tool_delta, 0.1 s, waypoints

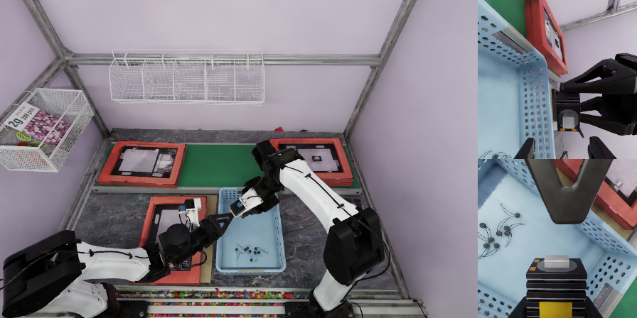R 40 713 382, -40 92 -5, -59 -21 78, 36. L -31 714 338, 75 17 64, 31 -95 -10, 45. Camera 873, 1 78 63, 100 -1 0

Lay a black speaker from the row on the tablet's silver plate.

R509503490497502497489 L498514501491499498501
